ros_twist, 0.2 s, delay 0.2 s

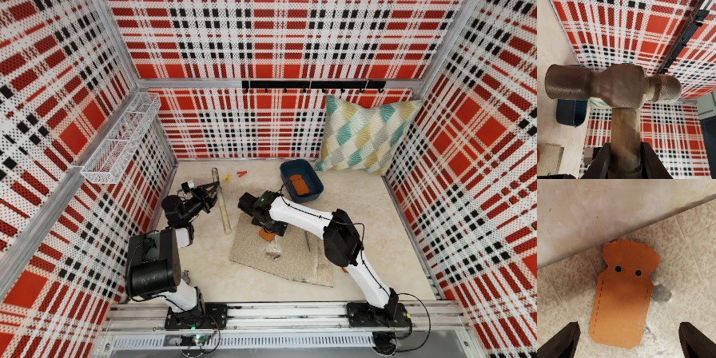R 314 48 71, 30 -16 -94, -43 -90 2, 82. L 394 258 223, 76 -65 2, 4 7 100, 21. Camera -123 75 884, 64 -1 -76, -1 -100 1

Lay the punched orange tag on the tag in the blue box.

right_twist: {linear: {x: -0.004, y: -0.009, z: -0.003}, angular: {x: -0.02, y: 0.02, z: 0.01}}
right_gripper: {position: 0.082}
left_twist: {linear: {x: 0.000, y: 0.000, z: 0.000}, angular: {x: 0.00, y: 0.00, z: 0.00}}
left_gripper: {position: 0.000}
